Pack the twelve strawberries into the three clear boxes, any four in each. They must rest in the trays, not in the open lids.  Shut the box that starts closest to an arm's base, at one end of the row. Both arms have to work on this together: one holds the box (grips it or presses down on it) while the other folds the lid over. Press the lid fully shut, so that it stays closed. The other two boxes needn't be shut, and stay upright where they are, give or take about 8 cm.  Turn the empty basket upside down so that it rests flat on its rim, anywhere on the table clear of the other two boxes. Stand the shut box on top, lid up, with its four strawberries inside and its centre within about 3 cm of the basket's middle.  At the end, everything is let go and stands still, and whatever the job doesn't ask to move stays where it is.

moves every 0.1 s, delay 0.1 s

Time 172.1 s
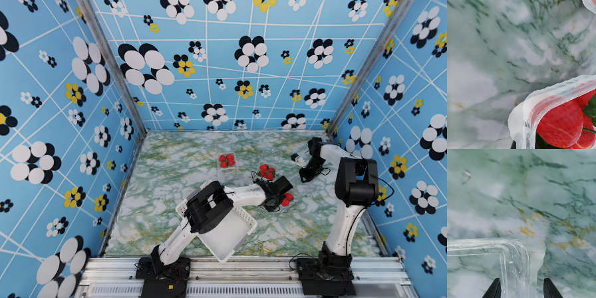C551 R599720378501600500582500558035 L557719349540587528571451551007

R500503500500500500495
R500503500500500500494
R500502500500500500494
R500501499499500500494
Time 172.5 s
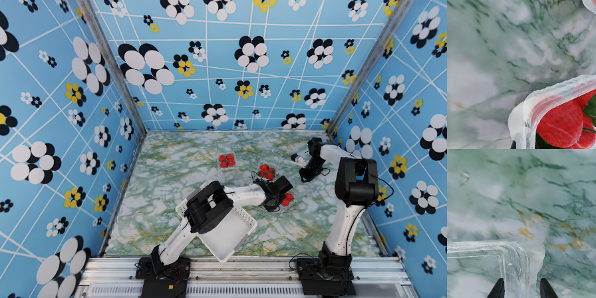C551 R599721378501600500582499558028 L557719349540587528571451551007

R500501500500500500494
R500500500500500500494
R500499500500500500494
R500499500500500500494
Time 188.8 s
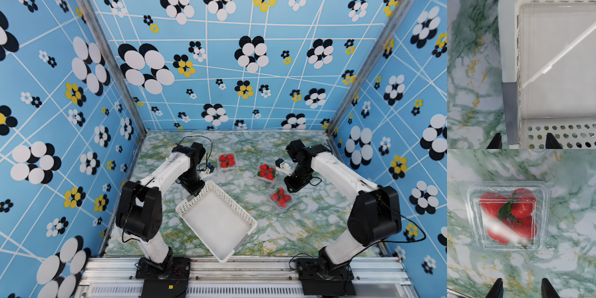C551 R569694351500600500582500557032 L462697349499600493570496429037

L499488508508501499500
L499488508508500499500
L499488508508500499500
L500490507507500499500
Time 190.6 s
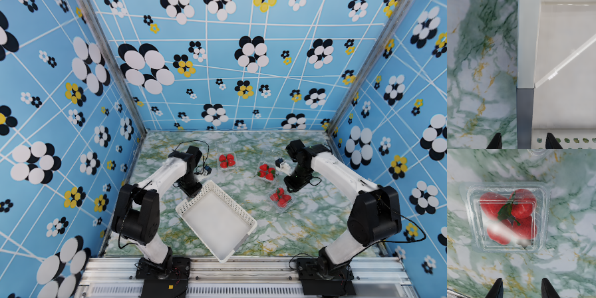C551 R569694351500600500582500557032 L459702350499600500571500430037

L499511500
L499513498
L499513498
L500513498
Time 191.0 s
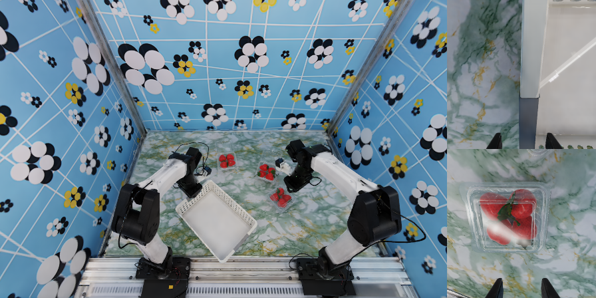C551 R569694351500600500582500557032 L459704350500600501571501430037

L500511498
L499509497
L499508497498499501492
L499507497498500501492
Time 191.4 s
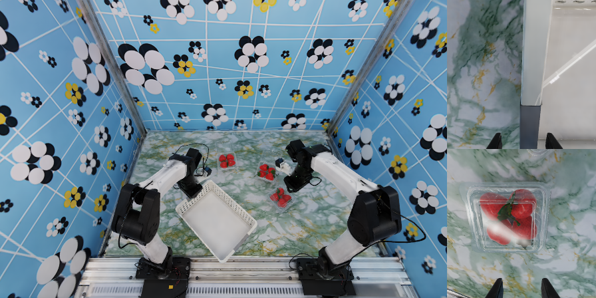C551 R569694351500600500582500557032 L459705351500600503571502430036

L499507496497499501484
L499507496497500501484
L499507496497500501485
L500505497498500500488
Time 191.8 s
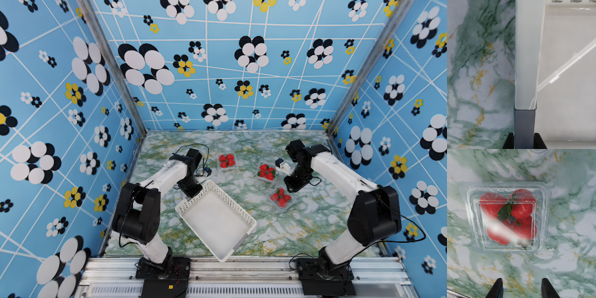C551 R569694351500600500582500557032 L459706351500600501571501430015

L500502498499500500491
L500502498499500500491
L500502498499500500495
L500502499499500500495
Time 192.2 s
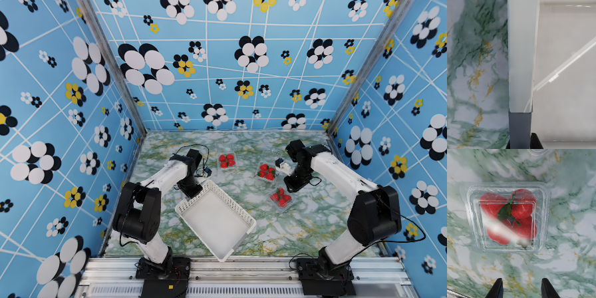C551 R569694351500600500582500557032 L459706350500600501571501430013

L500502499499500500495
L500502499
L499501499
L499501499
L499502499
L499501499
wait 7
L498491498500497501490
L497481497500495501490
L493480494500489500490
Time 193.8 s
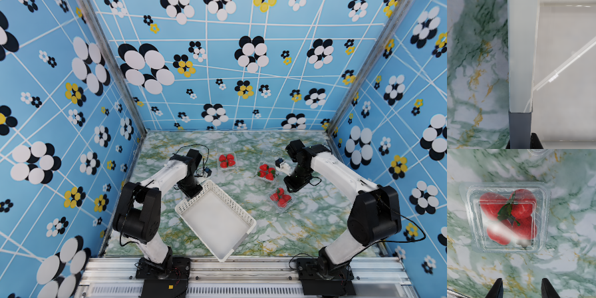C551 R569694351500600500582500557032 L459706350500600500572500430013

L490480492500482500490
L487482493502477500490
L486483493504473500490
L486485493506471500490
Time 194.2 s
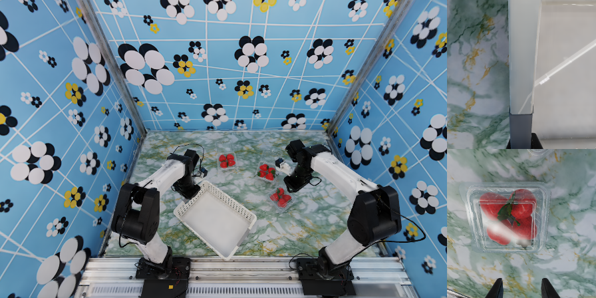C551 R569694351500600500582500557032 L456705347500600495581497441012

L486486493506470501490
L486487495506470501490
L485487497506470501490
L487492499506475502490
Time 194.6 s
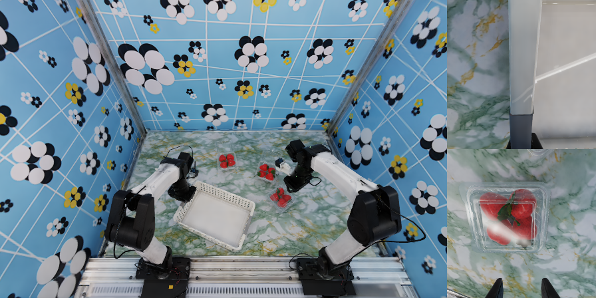C551 R569694351500600500582500557032 L452705343501600494592497461012

L490496500506480502490
L493501503507486502490
L493505506507489503490
L493503506506492503490
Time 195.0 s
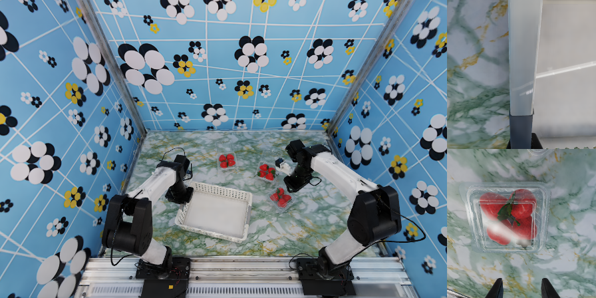C551 R569694351500600500582500557032 L450706340503600496598496479012

L493501506504493504490
L493501505504494504529
L493501505504494504529
L494500505504495504522
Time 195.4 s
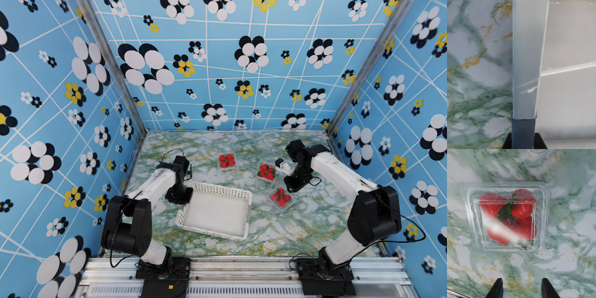C551 R569694351500600500582500557032 L450707340502600496598497483029

L497494508505497502500
L500492508505499500500
L501492506504500499500
L501473505503500499500
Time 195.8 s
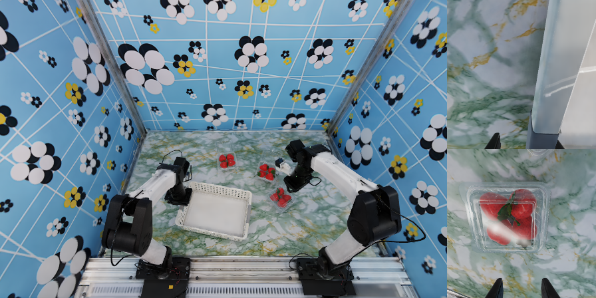C551 R569694351500600500582500557032 L448709341499600497599501486040

L500454505503500499500
L489445508505498500500
L477449505505497501500
L465467502503496502500
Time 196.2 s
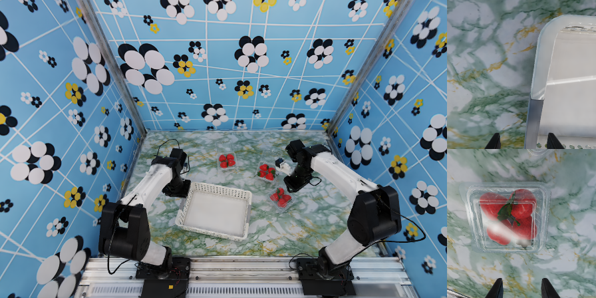C551 R569694351500600500582500557032 L447695346500600506599501489040

L461480503503497503500
L467488505503499503500
L467491510506500503500
L468492515508501502500
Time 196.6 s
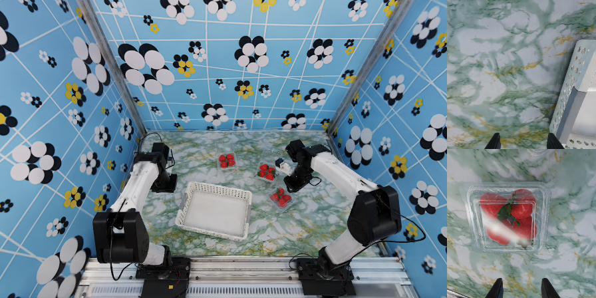C551 R569694351500600500582500557032 L434689347497599510600503499040

L467493517509501502500
L478494516508502502500
L483495516508503502500
L486495515507503501500
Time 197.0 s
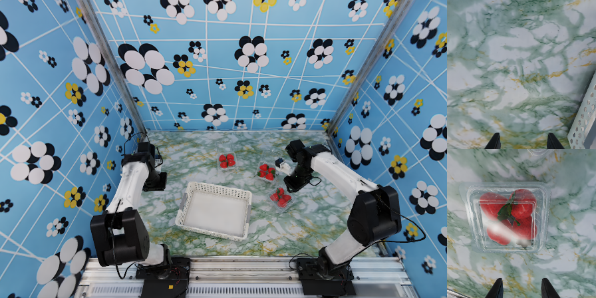C551 R569694351500600500582500557032 L424689350494599515600505503040

L484496515506502501500
L486496514506502501500
L490497514505503500500
L492498513504503500500
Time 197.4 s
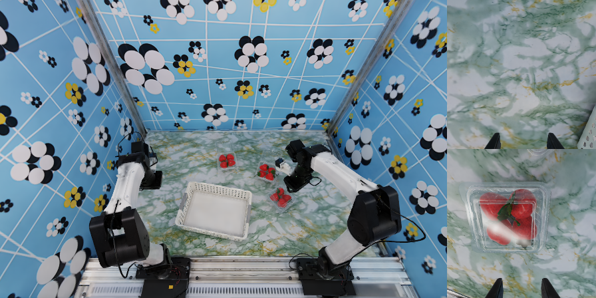C551 R569694351500600500582500557032 L420688352492598519600507505040

L492499512504503500500
L493499512504503500500
L493499512504503500500
L495499511503503499500
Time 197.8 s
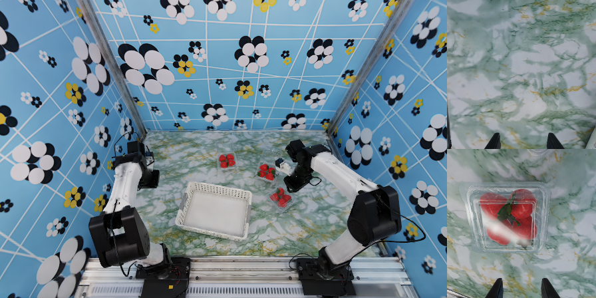C551 R569694351500600500582500557032 L416687353491597522599508506040

L498500510502503499500
L500499509502503499500
L502499509502503499500
L502499508502503499500
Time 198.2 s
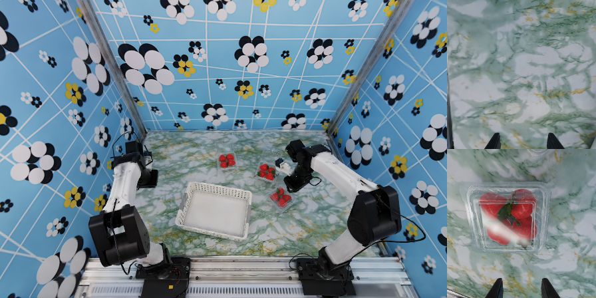C551 R569694351500600500582500557032 L415688354490597522599509507040

L502499508502503499500
L502499508502503499500
L502499507502503498500
L502499505501502499500
L502499503
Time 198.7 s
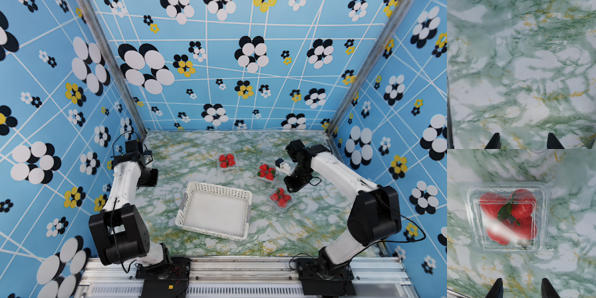C551 R569694351500600500582500557032 L415687356491597524600508505040

hold
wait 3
R499501500500501501500
R495503501502503503500
R490505502504507506500
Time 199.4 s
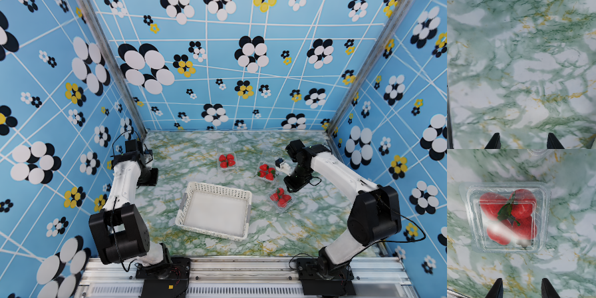C551 R569694351500600500582500557032 L415687356492597524600508505040

R482509501505511511500
R474510500507515516500
R467508502509519521500
R461504504511521525500
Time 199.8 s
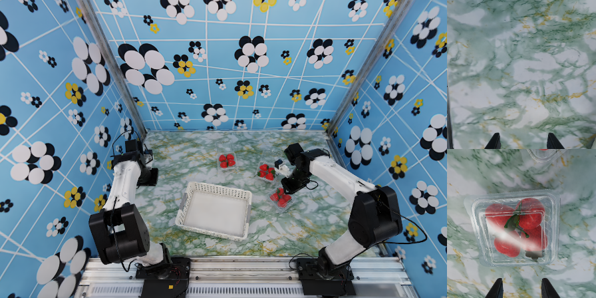C551 R565699350493600503587505549032 L415687356492597524600508505040

R456502506511523530500
R453500505509524533500
R451497503507524537500
R450492500505522539500
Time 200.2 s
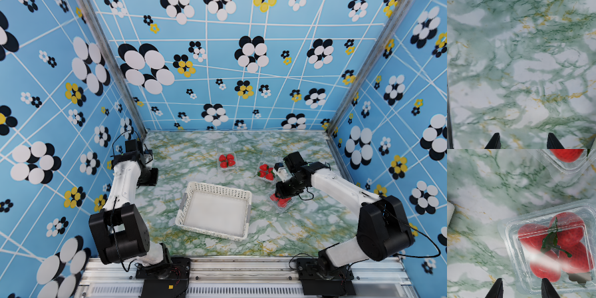C551 R555703348472595513593523530032 L415687356492597524600508505040

R450487496503520541500
R451481493501518542500
R454478489499515542500
R459475486497511540500
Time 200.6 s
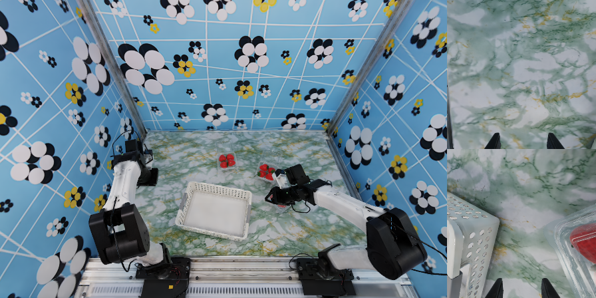C551 R543705343446582521584553510032 L415687356492597524600508505040

R463472483496507539500
R468471481495504536500
R473471478495502533500
R478472478496500529500
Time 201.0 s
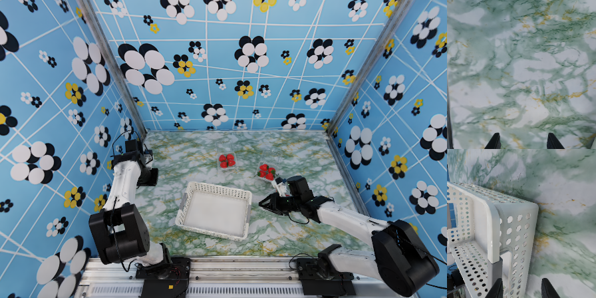C551 R535703336427565521566575498032 L415687356492597524600507505040

R482473480497498525500
R486475485498497520500
R489479491500497515500
R492482495502498511500
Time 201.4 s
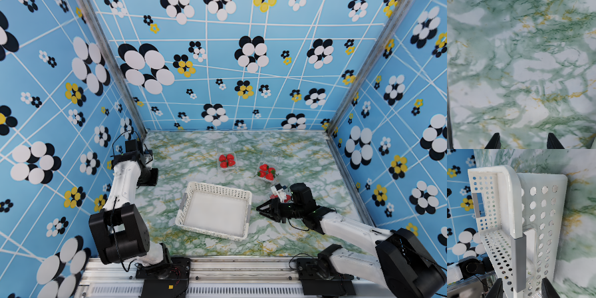C551 R530699329414548518547587489032 L415687356492597524600507505040

R495486497503498508500
R497488498504498506500
R497490498505498505500
R498491498505498504500
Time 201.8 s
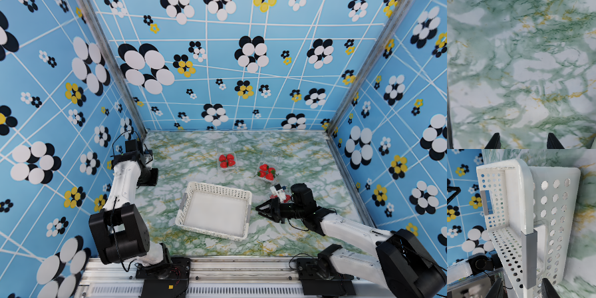C551 R529697328412545517543590488032 L415687356492597524600507505040

R498492499504498504500
R498495500503499502500
R499498500
hold
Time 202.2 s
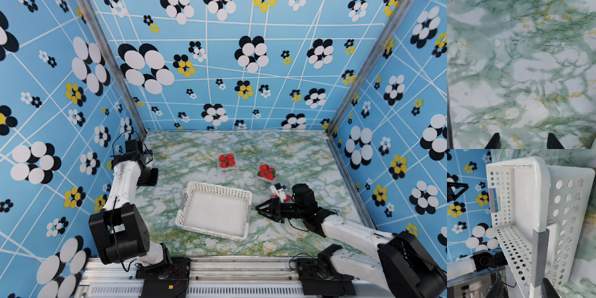C551 R529695328410541517540591493032 L415687356492597524600507505040

hold
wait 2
R498509498501500507500
R495516497502500514500
R491518498502500515500
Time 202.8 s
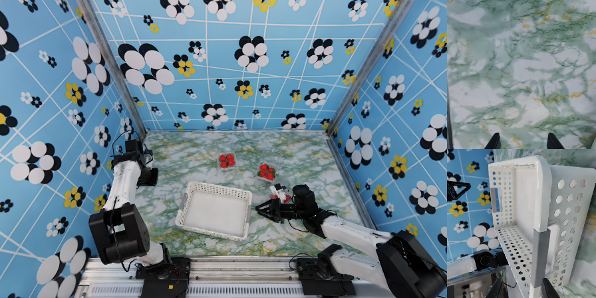C551 R529697327409539517538592492032 L415687356492597524600507505040

R485504504506500516500
R478482512512500516500
R478477514512500513500
R482480512510501509500
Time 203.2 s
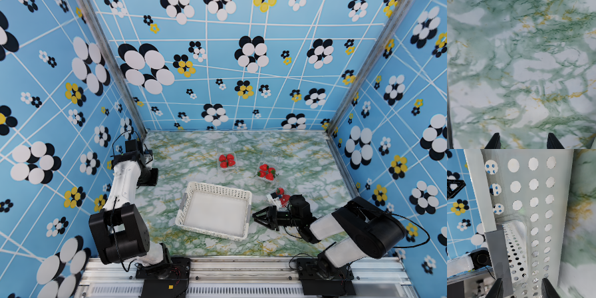C551 R525706325406531515530595489032 L415687356492597524600507505040

R488486512507503505500
R490493512504503503500
R491497512502503501500
R490500511501503501500
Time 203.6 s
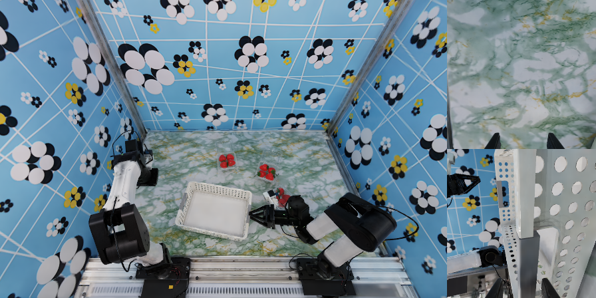C551 R522702326404525516524597495032 L415687356492597524600507505040

R490500510501503500500
R491501510501503500500
R494500510501503500500
R496501510501503500500
